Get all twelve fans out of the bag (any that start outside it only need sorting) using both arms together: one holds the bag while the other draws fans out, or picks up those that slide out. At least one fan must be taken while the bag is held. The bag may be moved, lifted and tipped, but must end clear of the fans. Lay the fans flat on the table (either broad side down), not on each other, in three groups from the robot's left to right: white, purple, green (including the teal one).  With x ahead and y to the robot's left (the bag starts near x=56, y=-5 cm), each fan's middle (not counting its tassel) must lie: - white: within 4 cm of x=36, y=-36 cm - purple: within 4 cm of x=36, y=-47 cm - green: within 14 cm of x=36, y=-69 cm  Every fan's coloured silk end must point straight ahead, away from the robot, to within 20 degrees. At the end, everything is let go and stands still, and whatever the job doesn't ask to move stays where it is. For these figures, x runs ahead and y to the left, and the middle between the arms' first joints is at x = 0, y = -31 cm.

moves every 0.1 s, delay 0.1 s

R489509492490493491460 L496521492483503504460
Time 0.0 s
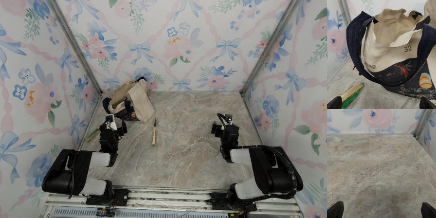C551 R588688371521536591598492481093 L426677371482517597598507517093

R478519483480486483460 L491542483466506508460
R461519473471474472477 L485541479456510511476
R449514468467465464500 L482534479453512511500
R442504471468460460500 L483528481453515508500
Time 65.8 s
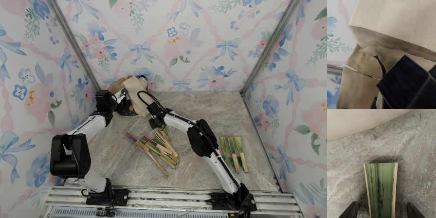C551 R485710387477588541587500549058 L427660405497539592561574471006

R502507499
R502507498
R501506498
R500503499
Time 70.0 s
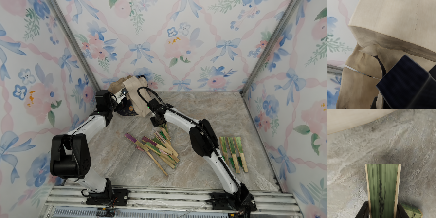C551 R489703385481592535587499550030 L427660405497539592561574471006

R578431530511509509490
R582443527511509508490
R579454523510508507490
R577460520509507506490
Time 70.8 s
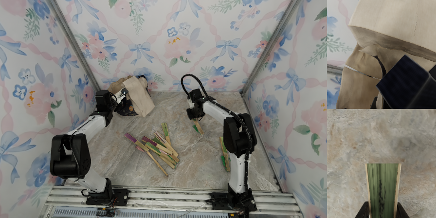C551 R549697391491593536597499525030 L427660405497539592561574471006

R577467522512506504490
R576469520511506503490
R575470522511506503490
R570472522512506502490
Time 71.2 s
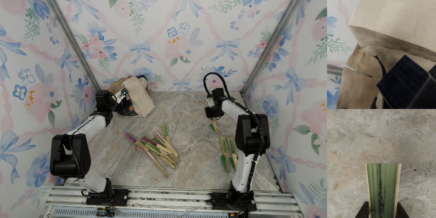C551 R577699393495593536599501513030 L427660405497539592561574471006

R565476523512505501490
R562480525512505501490
R561483528511505500490
R558484532513505500490
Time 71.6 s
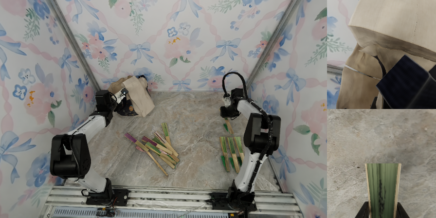C551 R601700395498593538600501501030 L427660405497539592561574471006

R554484535515504499490
R532491531515501498490
R514499529515499498490
R502502522512497499490
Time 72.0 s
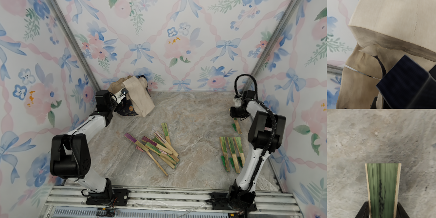C551 R618706398502591541600501493030 L427660405497539592561574471006

R496505516509497499490
R495501512507497500490
R495496511506497500490
R495495508505498500490
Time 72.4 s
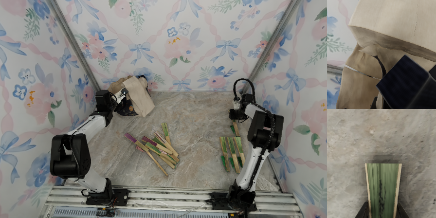C551 R618712399502590544600501494030 L427660405497539592561574471006

R495495507504498500490
R495495506503498500514
R495495505502498501512
R495495504502498501510
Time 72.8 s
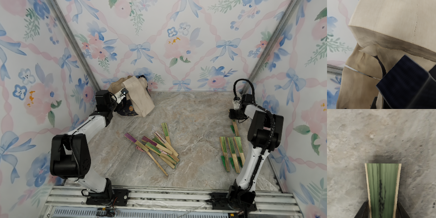C551 R618712400503589546600500494036 L427660405497539592561574471006

R494495503502498501500
R494495503
R495495503
R495495503
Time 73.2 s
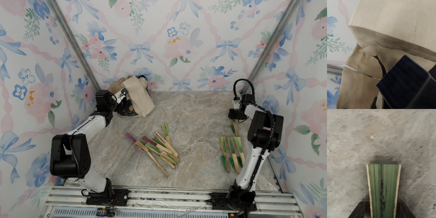C551 R618712401502589546600501494042 L427660405497539592561574471006

R496495502
R498495502
R500496501
R501496501
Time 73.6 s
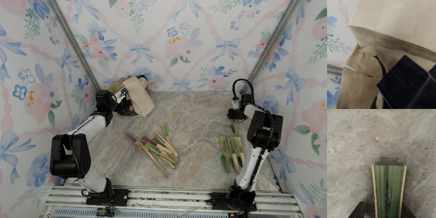C551 R617712401501588547600501496042 L427660405497539592561574471006

R501496501
R501496501
R500496501
R501496501
R501496501
R501496501
R501496501
R501496501
R501496501
R501497501
R501497501
R501497501
R501497501
R501497501
R501497501
R501497501
R501497501
R501497501
R501497501
R501497501
R501497501
R501498501
R498485495498500500500
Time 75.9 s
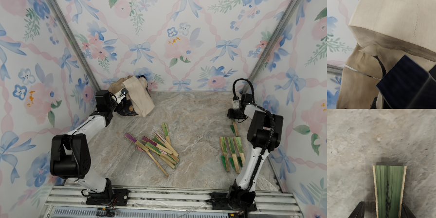C551 R617711401501588547600501496042 L427660405497539592561574471006

R496471490495499501500
R481447489498497500500
R466429491503494499500
R441439484504491498500
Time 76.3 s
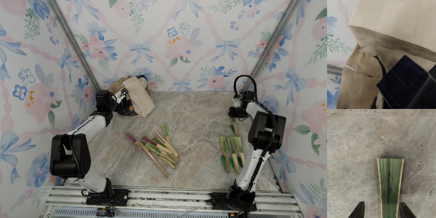C551 R614701399499589545600502497042 L427660405497539592561574471006

R424460477503488499500
R416489463497488500500
R419506457493490500500
R424509457493492500500
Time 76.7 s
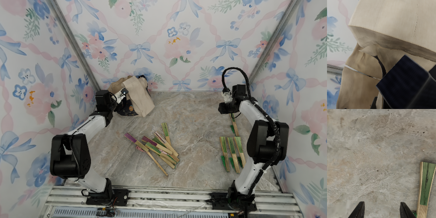C551 R588684392492586550599501514042 L427660405497539592561574471006

R426503459495492499500
R426500460496493499506
R426501461496493498506
R427504460496493498500
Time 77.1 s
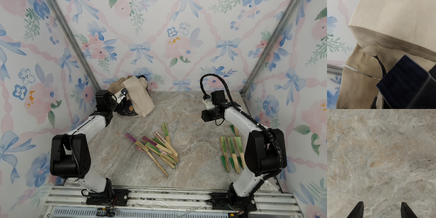C551 R559683379484588545596502529045 L427660405497539592561574471006

R429507460495494497500
R430509460496494497500
R430509461497494497500
R430509464498494497500
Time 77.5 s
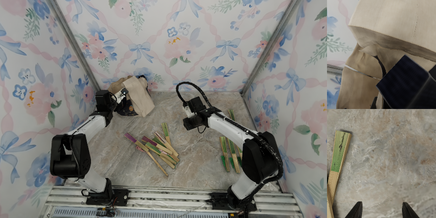C551 R532683365479589539590502544047 L427660405497539592561574471006

R429509467498494496500
R427512470499493496500
R426517470498493495500
R428522469498493494500
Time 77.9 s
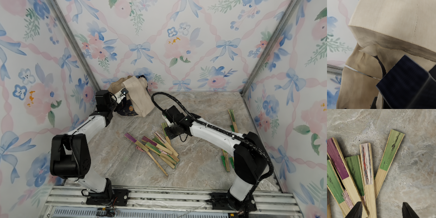C551 R505682352473590535582502557047 L427660405497539592561574471006

R429523469499493494500
R430521471500493495500
R431519472501493495500
R443509485502496498500
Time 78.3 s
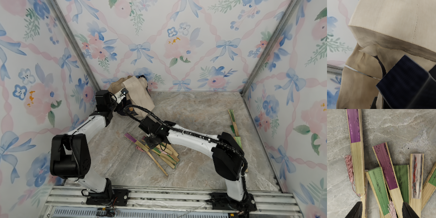C551 R479685340470590530573502568047 L427660405497539592561574471006

R457502495503498501500
R481504503503501499500
R494509507502503498500
R500516507501504496500
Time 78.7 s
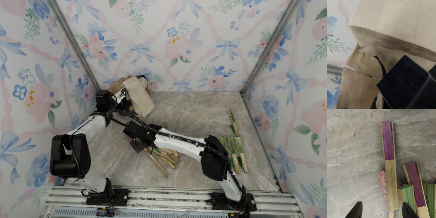C551 R464682336464588531569503572047 L427660405497539592561574471006

R501518507500504495500
R501518507500503495500
R500518507501503496500
R501516506501502496500
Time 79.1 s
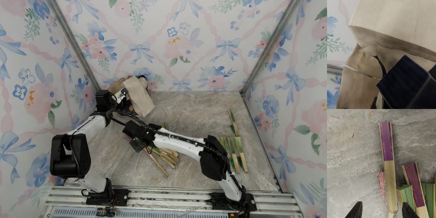C551 R464683337466589531570502571047 L427660405497539592561574471006

R501510504
R500504503
R500499501
R499498501
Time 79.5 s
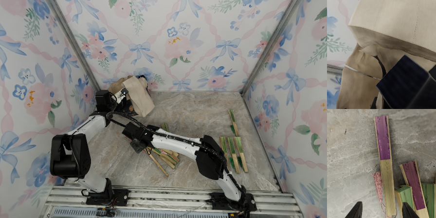C551 R465686338469590532571499570047 L427660405497539592561574471006

R499498500
R499498500
R499498500
R499498500
R499498500
R499498500
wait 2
R480514518503496505500
R461529536507491510500
R456541543508490511500
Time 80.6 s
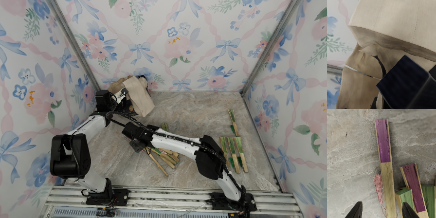C551 R462687340467588534570500571047 L427660405497539592561574471006

R462547541507491508500
R475534526505493506500
R480517515504494506500
R487504506503495505500
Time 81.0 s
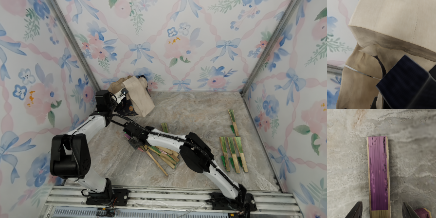C551 R454704352462585536567499574047 L427660405497539592561574471006

R491503502501496504500
R495509500500497502500
R497514499
R500518499
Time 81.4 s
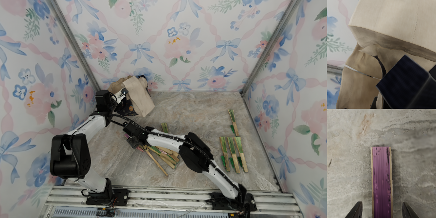C551 R452703353457582537566500575047 L427660405497539592561574471006

R502522498499498498500
R504522496498498497500
R505520496498498497500
R504517496498498497500
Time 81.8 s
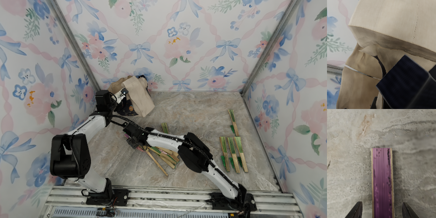C551 R451704353457582537566501575047 L427660405497539592561574471006

R504515496499498498500
R504515497499498498500
R504515497499498498500
R503513497499498498500
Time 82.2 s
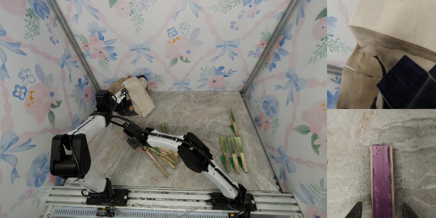C551 R451705353457582537566500575047 L427660405497539592561574471006

R502511497499498498500
R501508498
R501505499
R501502499
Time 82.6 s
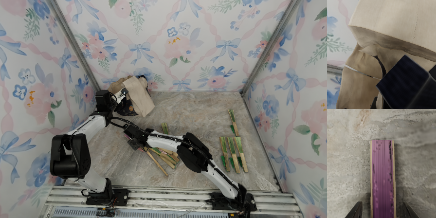C551 R452708352458583536565500576047 L427660405497539592561574471006

hold
hold
hold
hold
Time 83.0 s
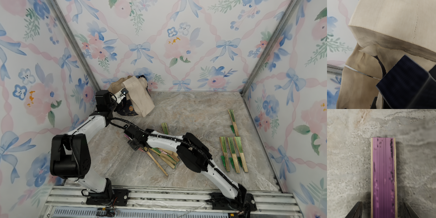C551 R452709352458584535564500577047 L427660405497539592561574471006

R500499501500500500464
R500499501500500500464
R500499501500500500480
R500499501500500500484
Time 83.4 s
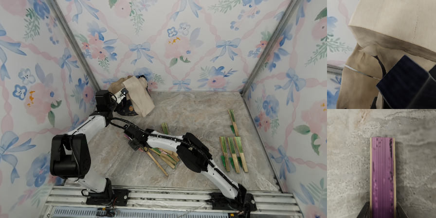C551 R452709352458584535564500577027 L427660405497539592561574471006

R500499501500500500484
R500499501500500500484
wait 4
R506491496498500497490
R512482493496500494490
R508454497498501497490
R502428503501502502490
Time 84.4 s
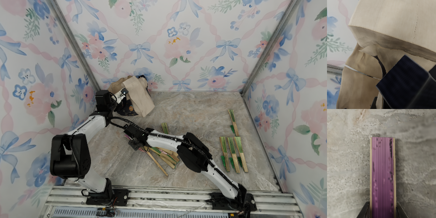C551 R454707351461586533564499577027 L427660405497539592561574471006

R514412515507509511490
R531406524510515517490
R561426527510522515490
R574443532510526514490
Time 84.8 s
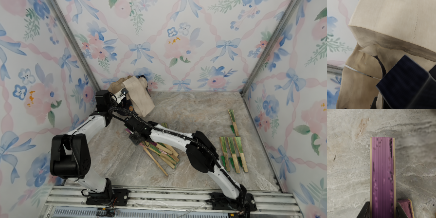C551 R460690354459583538568500573027 L427660405497539592561574471006

R583467529509527511490
R585482525508527508490
R584487523508527507490
R583484524509527508490
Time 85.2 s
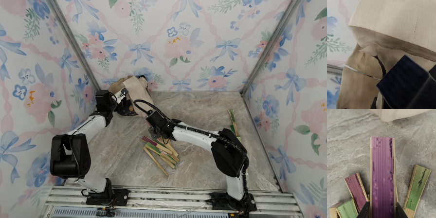C551 R489686360469581550584499554027 L427660405497539592561574471006

R582483524511526509490
R583485524512526508490
R579490522512525507490
R575493521511524506490
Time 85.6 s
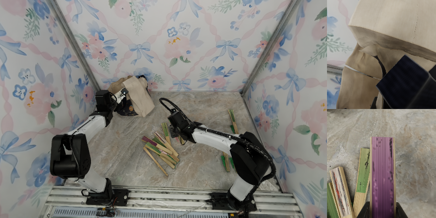C551 R518689365482578560595498530027 L427660405497539592561574471006

R570495520511522506490
R566495520512521506490
R556500519513519506490
R547505517513516506490
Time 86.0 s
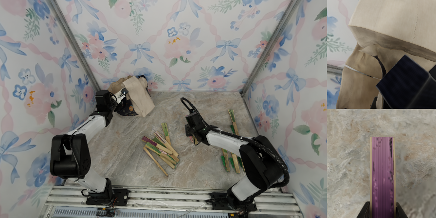C551 R543694368496576565600498508027 L427660405497539592561574471006

R526514512511510505490
R510522508508506504490
R500525505506503502490
R500524501504502501490
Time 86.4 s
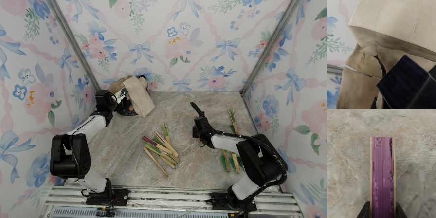C551 R553703370501573568600499499027 L427660405497539592561574471006

R501515499503502501490
R501509498503502501490
R501502500503502501490
R501499500503502501490
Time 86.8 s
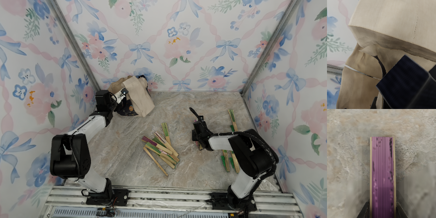C551 R553710369502575567600499499027 L427660405497539592561574471006

R500497500503502501514
R500497500503502501512
R501497500503502501510
R501498499502502501500
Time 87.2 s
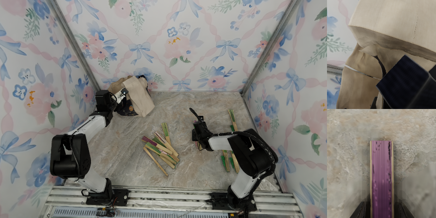C551 R553710369502574567600499498039 L427660405497539592561574471006

R500498499
R499497500
R502490490496499498500
R505483479491498495500
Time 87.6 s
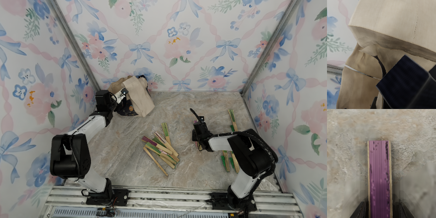C551 R554711369503573568600499497039 L427660405497539592561574471006

R495464467487492494500
R482449461484486493500
R460452453482476494500
R446465444479468493500
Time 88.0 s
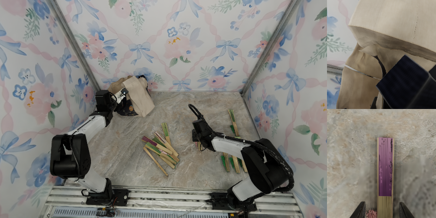C551 R549698362500578563600497504039 L427660405497539592561574471006

R441485434476463491500
R440493431476462489500
R440495433478463489500
R438499436479464489500
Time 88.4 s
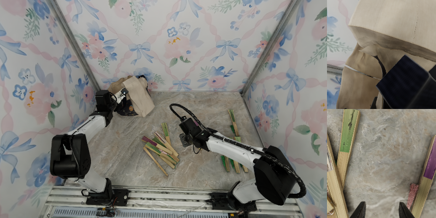C551 R527688347484587548592495539039 L427660405497539592561574471006

R440505441481466489509
R443508444482468490509
R455502461488476494505
R464495476493483498500
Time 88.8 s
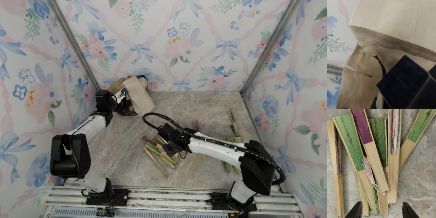C551 R504688331478593528573497568047 L427660405497539592561574471006

R483494488496490499500
R493496494497494499500
R500500494496495498500
R501501494496496498500
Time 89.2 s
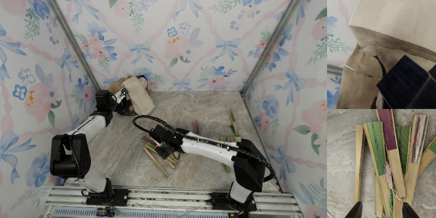C551 R498687328475594524567499574047 L427660405497539592561574471006

R500501494496496498500
R500501495497496498500
R500500496497497499500
R500500498
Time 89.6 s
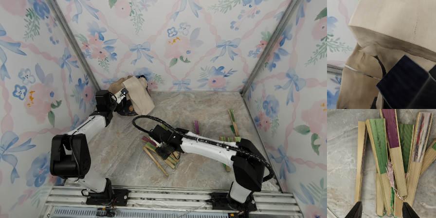C551 R498687328476594522566499576047 L427660405497539592561574471006

hold
hold
hold
hold
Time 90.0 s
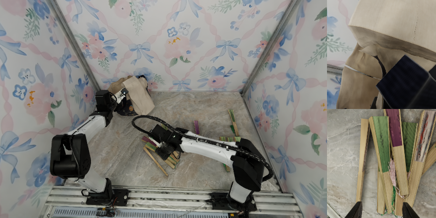C551 R498687327476595520564500577047 L427660405497539592561574471006

hold
R493515517501492500492
R485530534501484501492
R484540543501483501495
R485540542502485502500
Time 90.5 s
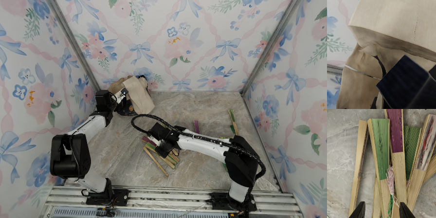C551 R496693332476596517559501581040 L427660405497539592561574471006

R487526526503489503500
R487514516503493504500
R490506509503496504500
R493505505502498504500
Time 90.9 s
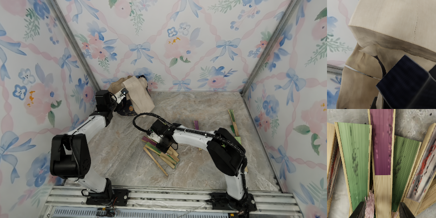C551 R495704340476596514551500586040 L427660405497539592561574471006

R495506503501499503500
R498509501
R501513499
R503516498
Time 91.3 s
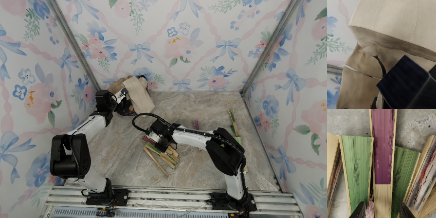C551 R493704342472595516550500587040 L427660405497539592561574471006

R505515497498500499500
R505513496
R505511496
R505511496
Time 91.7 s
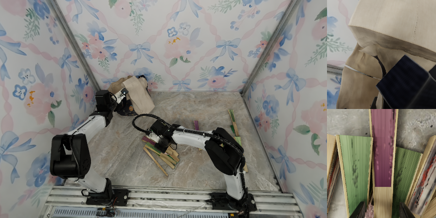C551 R493705342472595516550500587040 L427660405497539592561574471006

R505511496
R506511496
R506511496
R506510495498500498500
